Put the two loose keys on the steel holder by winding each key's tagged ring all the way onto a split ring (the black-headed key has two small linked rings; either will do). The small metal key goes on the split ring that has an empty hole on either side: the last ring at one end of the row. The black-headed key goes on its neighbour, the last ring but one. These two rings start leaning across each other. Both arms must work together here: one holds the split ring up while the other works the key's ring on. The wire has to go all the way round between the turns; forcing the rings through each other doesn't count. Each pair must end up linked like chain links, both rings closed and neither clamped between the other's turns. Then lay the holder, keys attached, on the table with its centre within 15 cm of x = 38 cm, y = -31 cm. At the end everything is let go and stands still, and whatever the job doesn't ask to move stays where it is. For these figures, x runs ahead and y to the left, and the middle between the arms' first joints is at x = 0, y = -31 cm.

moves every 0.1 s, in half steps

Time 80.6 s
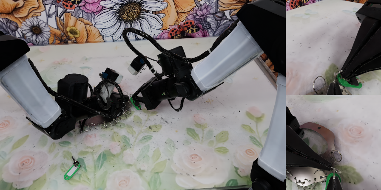C545 R489617370426559533550515586002 L487617369573535558562500422002

R504498508
R504498506
R504498506
R504498506
R504498506
R504498506
R504498506
R504498506
R504498506
R504498506
R502498506
R502498504
R502498504
R502500504
R502500504
R502498504
R502498504
R502498504
R502498504
R502500504
hold
R502500502496508502500
R504500502490514503500
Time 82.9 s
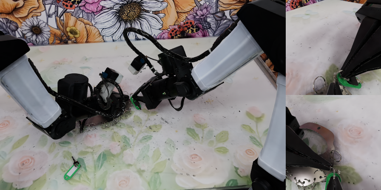C545 R490617371426558533550516585002 L487617370573535559563500422002

R504500502486520505500
R504500502482524505500
R504502502480526505500
R506502500480526507500
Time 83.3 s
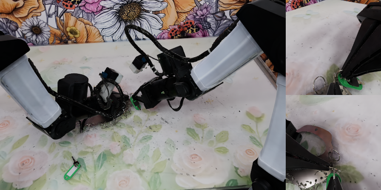C545 R490617371427559534556524579002 L487617370573535559563500422002

R506502500478528505500
R508502500478528505500
R508502498478528505500 L502502496
R504500494478526507500 L502504494
